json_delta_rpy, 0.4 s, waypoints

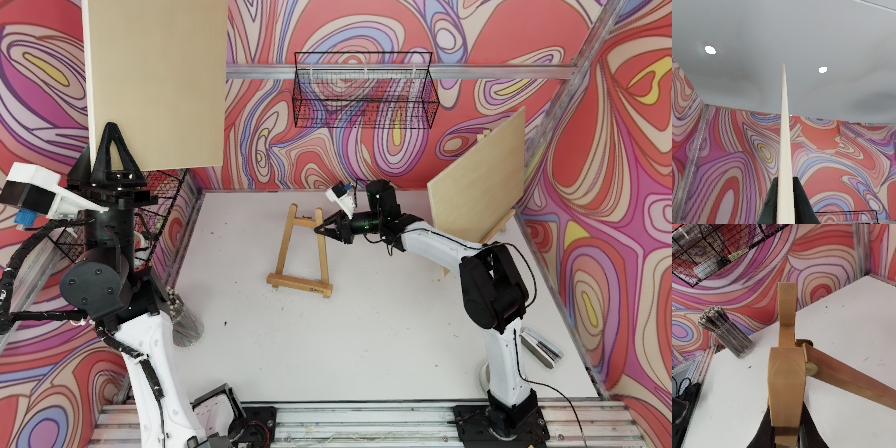R 415 107 199, 7 97 -25, 89 -17 -43, 14. L 231 354 626, 63 -13 77, -24 -97 3, 8. Camera -130 62 879, 64 0 -77, -1 -100 -1

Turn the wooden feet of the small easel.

{"right": {"position": {"x": -29.3, "y": 9.5, "z": -14.6}, "rotation": {"roll": -2.0, "pitch": 2.7, "yaw": 10.6}, "grip": 0.00}, "left": {"position": {"x": 0.3, "y": 0.5, "z": -0.2}, "rotation": {"roll": 0.3, "pitch": 0.2, "yaw": 0.0}, "grip": 0.00}}
